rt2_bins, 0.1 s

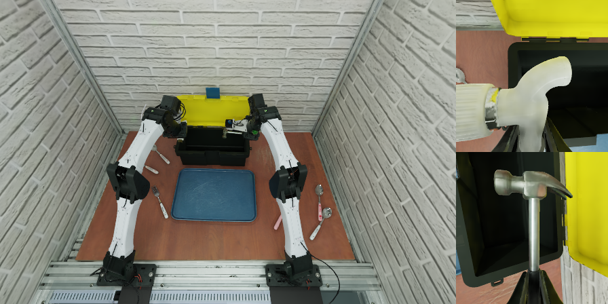R 545 -141 205, 45 27 -85, 89 -12 44, 14. L 542 158 195, 47 -9 -88, -5 -100 8, 23. Camera -121 -58 895, 62 -1 -78, 0 -100 1

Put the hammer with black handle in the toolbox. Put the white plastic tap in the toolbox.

0 128 128 127 128 128 129 255 129 113 130 123 123 126 255
